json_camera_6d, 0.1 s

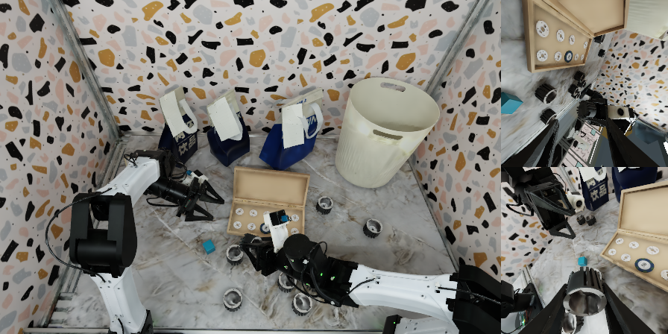R 8 200 770, -71 -18 68, 70 -10 71, 50. L -99 115 818, 86 42 28, 51 -71 -48, 64. Camera 868, 2 -63 -78
{"right": {"position": [0.008, 0.200, 0.770], "rotation": [0.056, -0.979, -0.198, 0.699, -0.103, 0.708], "gripper": 0.050}, "left": {"position": [-0.099, 0.115, 0.818], "rotation": [-0.001, -0.558, 0.830, 0.509, -0.715, -0.480], "gripper": 0.064}}

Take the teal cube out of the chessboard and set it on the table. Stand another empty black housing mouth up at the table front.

{"right": {"position": [0.008, 0.214, 0.769], "rotation": [-0.200, -0.964, -0.174, 0.744, -0.265, 0.614], "gripper": 0.038}, "left": {"position": [-0.133, 0.110, 0.845], "rotation": [0.043, -0.685, 0.727, 0.630, -0.546, -0.552], "gripper": 0.065}}
